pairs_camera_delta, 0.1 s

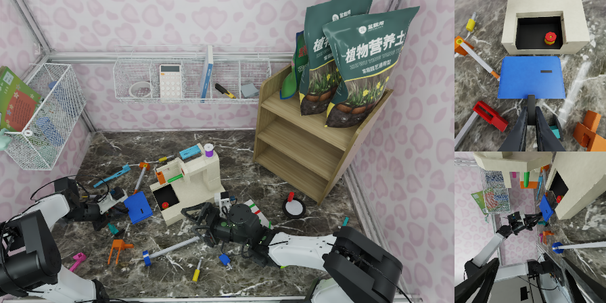R -107 202 759, -92 -12 38, 19 71 68, 94. L -373 215 903, 52 22 82, 52 68 -51, 10. Camera 879, -1 -64 -77

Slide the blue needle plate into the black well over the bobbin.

R: position x=+0 y=+0 z=+0 | L: position x=+17 y=+1 z=-2 rotation rx=-0.6 ry=+3.7 rz=-1.1 grip=-10
